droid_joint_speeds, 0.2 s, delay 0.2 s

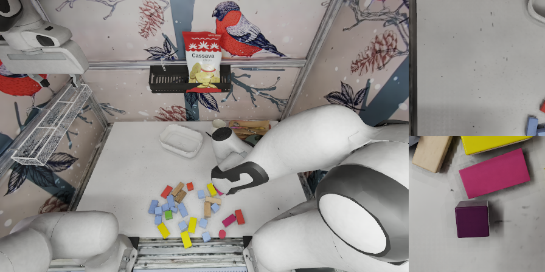R joints 25 -17 3 -169 -17 143 -13, 272 -180 148, -2 -22 -97, 98 17 -6, 48. L joints 2 -33 4 -115 2 80 52, 342 354 578, -3 0 -100, -1 -100 0, 77. Camera -120 -58 881, 65 0 -76, -1 -100 0

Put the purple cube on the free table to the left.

[0.00, 0.00, 0.00, 0.01, 0.00, -0.02, 0.00, 0.40, 0.00, 0.05, 0.01, 0.04, 0.00, -0.02, 0.01, 0.00]
